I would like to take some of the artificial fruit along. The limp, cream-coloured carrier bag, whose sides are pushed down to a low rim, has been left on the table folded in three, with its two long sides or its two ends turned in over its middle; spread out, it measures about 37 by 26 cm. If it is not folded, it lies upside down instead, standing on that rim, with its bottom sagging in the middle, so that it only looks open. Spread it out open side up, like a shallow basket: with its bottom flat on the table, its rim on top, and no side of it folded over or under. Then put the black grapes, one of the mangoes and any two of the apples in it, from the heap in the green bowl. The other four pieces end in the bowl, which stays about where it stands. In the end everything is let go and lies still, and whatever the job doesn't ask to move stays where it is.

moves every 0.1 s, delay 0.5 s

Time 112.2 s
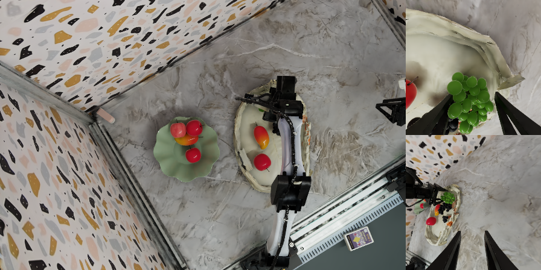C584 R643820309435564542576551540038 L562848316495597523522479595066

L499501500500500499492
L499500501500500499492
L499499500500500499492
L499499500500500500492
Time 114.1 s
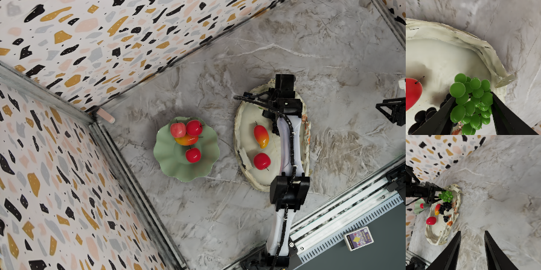C584 R643820309435564542576551540038 L560844316495597522523479595052

L469476472496510505500
L470480471495512505500
L468478470495513506500
L477475478499510505500
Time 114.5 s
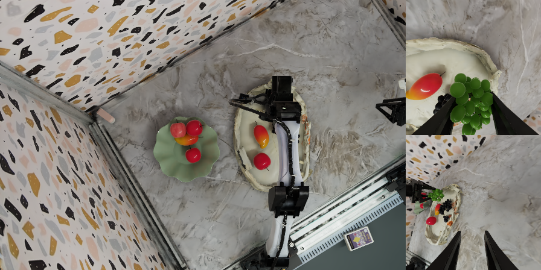C584 R643820309435564542576551540038 L554829311494596526524476594052

L476473478499510505500
L474474477499511506500
L468475474498512507500
L473476477499510506500
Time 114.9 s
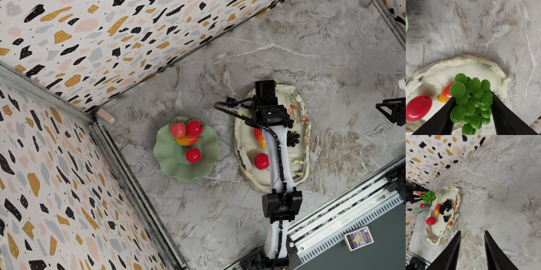C584 R643820309435564542576551540038 L542830304492598518533486593052

L471476477498510507500
L471476477498511508500
L467477474497512508500
L473477478498509507500
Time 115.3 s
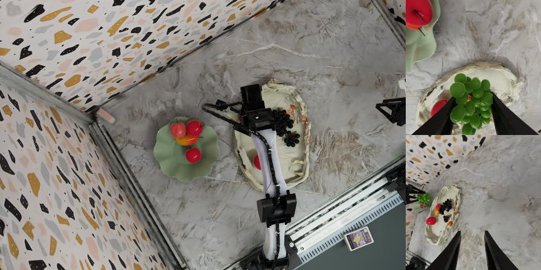C584 R643820309435564542576551540038 L533828298491599514541491591052

L471477478498510508500
L471479478498511508500
L466480476497512509500
L472479480498509508500
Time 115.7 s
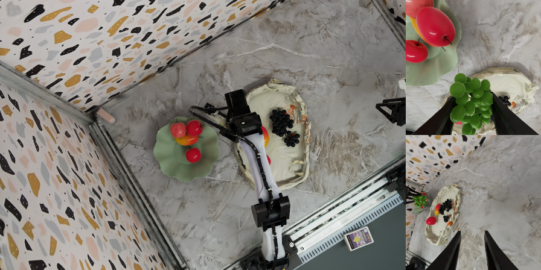C584 R643820309435564542576551540038 L522828292489599510549497587052

L471481481499509508500
L470483482499509507500
L465485480500510507500
L470483485501507507500
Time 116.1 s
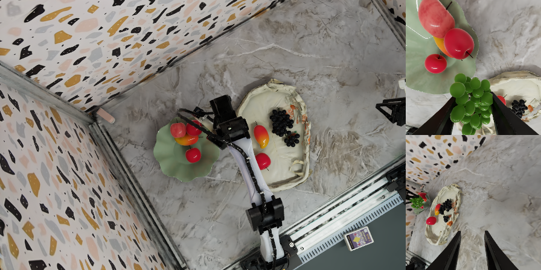C584 R643820309435564542576551540038 L512828286485599506556504583052

L469485486501507507500
L469486489501509508500
L465489489501509508500
L470490491501507507500
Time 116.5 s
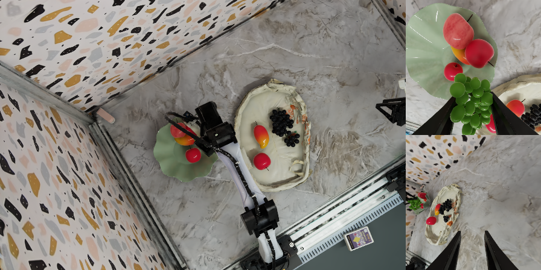C584 R643820309435564542576551540038 L501829280483598502562509578052

L472492491501506507500
L477494494500507506500
L480496496500506505500
L482496497500505505500
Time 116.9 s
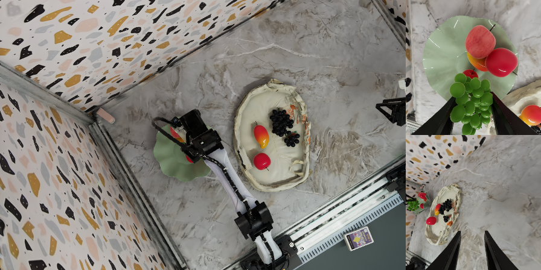C584 R643820309435564542576551540038 L491830274480598502566512574052

L483497498500504505500
L486497500500504505500
L488496501500503504500
L489496501500502504500
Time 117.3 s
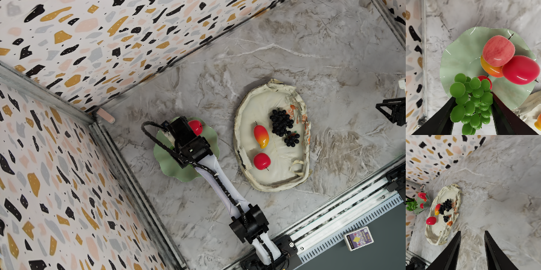C584 R643820309435564542576551540038 L483830271477597503569515571052

L488495501501502504500
L487493501501502504500
L489491502502501505500
L492490503502501504500
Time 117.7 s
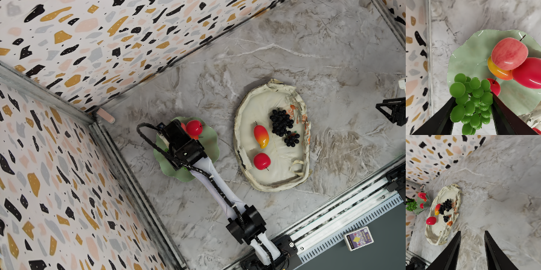C584 R643820309435564542576551540038 L479831269476597502572517568052

L495490504502501504500
L496490504502500504500
L496490504502500504500
L496491505502500504500
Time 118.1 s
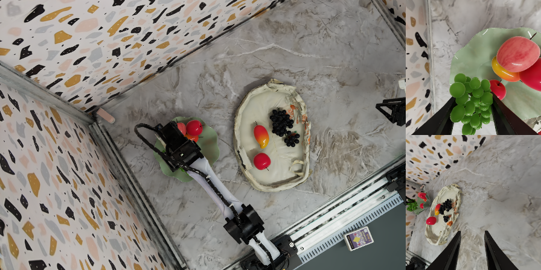C584 R643820309435564542576551540038 L477833268475597501573518566052

L497491504502500503500
L498491504502500503500
L499493503
L500495502
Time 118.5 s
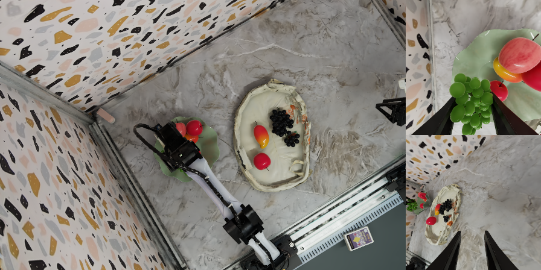C584 R643820309435564542576551540038 L476833268475597501573518566052

L501495501
L501496501
L501496500
L500496500
